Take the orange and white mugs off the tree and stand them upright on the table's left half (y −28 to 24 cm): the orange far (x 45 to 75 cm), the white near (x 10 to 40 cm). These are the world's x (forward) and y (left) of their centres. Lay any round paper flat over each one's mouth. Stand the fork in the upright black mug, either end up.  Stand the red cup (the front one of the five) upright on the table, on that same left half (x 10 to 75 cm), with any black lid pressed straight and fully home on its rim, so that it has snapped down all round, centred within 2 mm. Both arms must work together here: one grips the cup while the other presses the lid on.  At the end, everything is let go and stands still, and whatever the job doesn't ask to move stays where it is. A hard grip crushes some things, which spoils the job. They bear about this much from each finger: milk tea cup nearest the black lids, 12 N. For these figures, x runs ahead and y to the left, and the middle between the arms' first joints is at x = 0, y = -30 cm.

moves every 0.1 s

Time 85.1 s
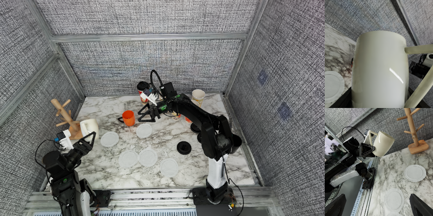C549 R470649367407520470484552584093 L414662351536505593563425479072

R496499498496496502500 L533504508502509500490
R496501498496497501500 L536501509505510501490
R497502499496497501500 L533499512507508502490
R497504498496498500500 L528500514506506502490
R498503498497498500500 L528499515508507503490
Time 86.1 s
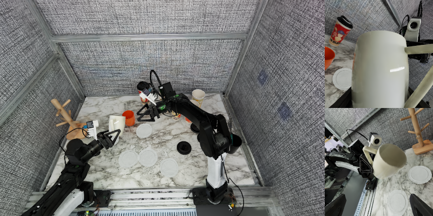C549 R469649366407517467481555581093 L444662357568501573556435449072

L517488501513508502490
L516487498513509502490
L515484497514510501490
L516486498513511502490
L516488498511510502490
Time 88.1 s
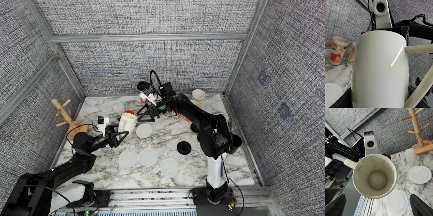C549 R469649366407518466481554582093 L455658356588493547539454420072

L500502501
R493501497 L500502501
R487502493 L500502501
R479504489 L500502501
R477505487 L500502500
R482500491
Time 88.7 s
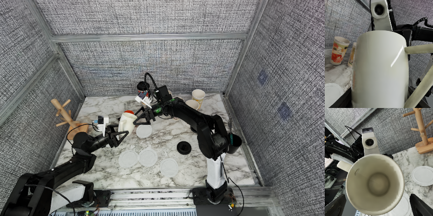C549 R463652363408518464480556580093 L455658356587493548540454421072

R486495494502502501500
R488495496503503501500
R489496495502502501500
R490496494
R493495495
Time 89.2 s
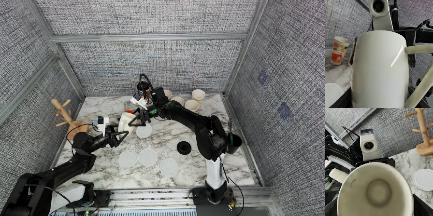C549 R459652362408518465480555581093 L455658356587493548540454421072

R494497496
R493498496
R492499495
R492499495
R495500496
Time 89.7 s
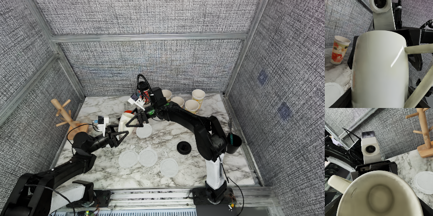C549 R456651360408517465480555581093 L455659356587493548540454421072

R498501498
hold
hold
hold
hold
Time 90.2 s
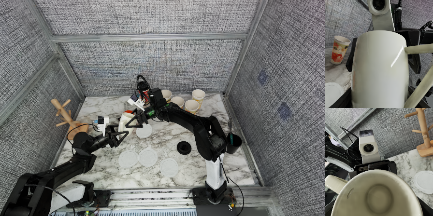C549 R456652360408518466481555581093 L455659356587493548540454421072

R500497498501501500494
R500495498501501500494
R500495498501500501488
R501494498501500501488
R501494499501500501488
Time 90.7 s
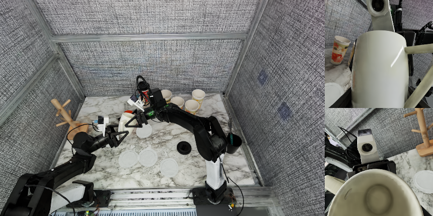C549 R455653360407518467482555581078 L455658356587493548540454421072

R501496499501500501488
R501496499501500500488
R501497500501500500494
R501497500501500500494
R501497500501500500494
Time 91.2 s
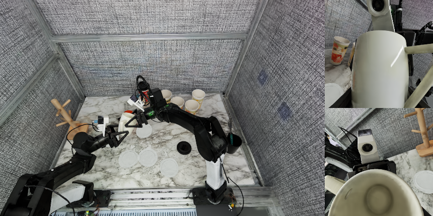C549 R455652360407518467482555582077 L455658356587493548540454421072

R501497500500500500504
R501498500
R501498500 L500502500
R500498500 L500502500
R500498500 L500502500
R500498501 L500502500
R500498500 L500502500
R500498501 L500502501
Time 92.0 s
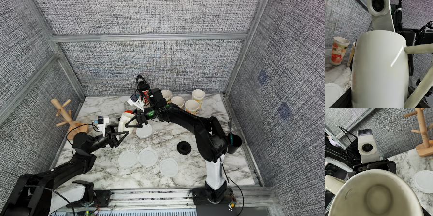C549 R455652360407519467482555582077 L455658356587493548540454421072

R500498501
R500498500
L500502501
L500502501
R500498500 L500502501
L500502501
L500502501
hold
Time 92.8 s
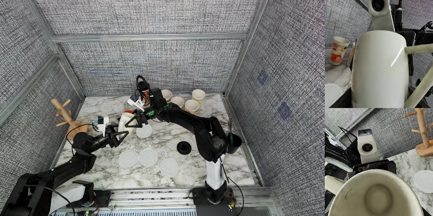C549 R455652360407519467482555582077 L455658356587493548540454421072

hold
hold
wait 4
L500502500499500500521
L500502500499500500521
L500501500499500500519
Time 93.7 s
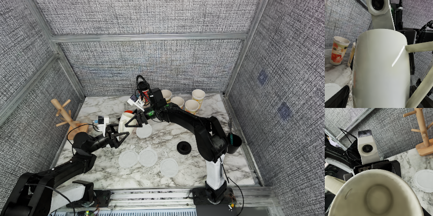C549 R455652360407519468483556581077 L455658356587493548540454421092

hold
R500499500503499502500
R500499500503499502500
R500499500503499502500 L498500498
L496500497
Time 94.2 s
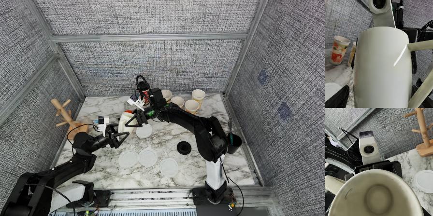C549 R455652360407518467482556581077 L455659356587493548540454421092

L488500493
L482501489
L475502482
L472503477499504500500
R500502500 L477510485500501506500
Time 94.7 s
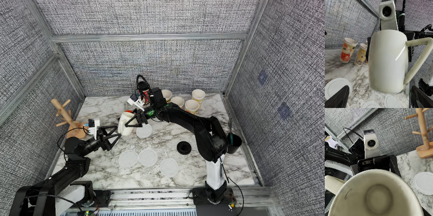C549 R455651360407518467481554582077 L444659354584493554545455423092

R500502500 L485514495501498513500
R500502500 L491523509500497518460
R500502500 L489529523498494521460
R500502500 L490525523498495518466
R499506501502503496500 L486530525495495517487
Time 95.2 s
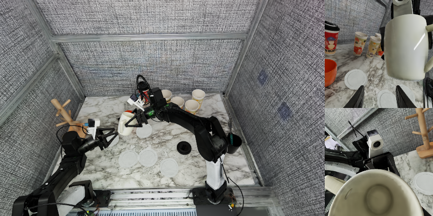C549 R455651360407518467481553582077 L439666358581509558557464426043

R498510503506505493500 L482530526495494518493
R497512504508508490500 L480526529497494518500
R493517506510509488500 L478526529497496519500
R490521507511510488500 L476528527496497519500
R489525509511510488500 L475527527495498519500
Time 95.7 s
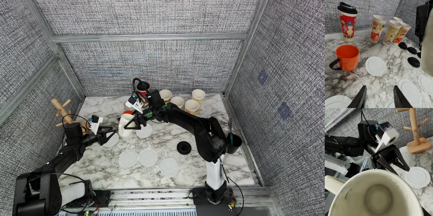C549 R454657361408529476492546588077 L431678369572531562569471434040

R488533512512511487500 L474527524494499519500
R487540516512511487500 L473528522493500519500
R487545516511511487500 L473527519493501518500
R486554518510511486500 L474527517492502518500
R485561519510511486500 L474526514491503518500
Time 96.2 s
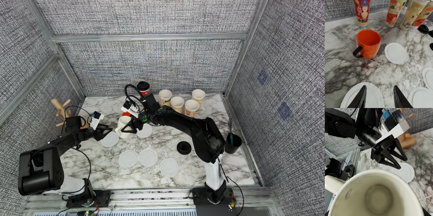C549 R449666364410543490505533594077 L420689378562552559575481437040

R486563519510511486500 L475525513491503517500
R487563518510511487500 L475524510490503517500
R487560518511511487500 L477525508489503517500
R488554518511511489500 L479523506489504516500
R489552518512511489500 L480522504489504517500
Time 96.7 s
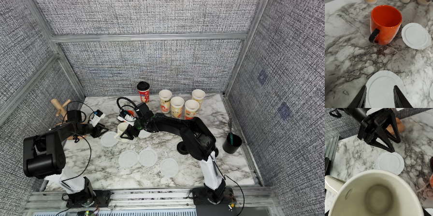C549 R444685368417555503518522596077 L411697384551570550576491436040

R492549516512510490500 L482521502489504516500
R494545515511509491500 L484518501489504515500
R496534512508507493500 L490513500491504511500
R498530511508507494500 L494512499491504510500
R498527510507507494500 L497511498492504510500
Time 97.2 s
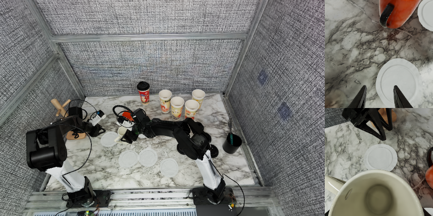C549 R443696370422561513525511596077 L405703385539582541575497434040

R498527508507506494500 L498511498492504509500
R498528507506506494500 L499510499492504508500
R499527506505505494500 L499509499493503507500
R500526506505505495500 L500506499495502504500
R501525505505505495500 L502504498496502502500
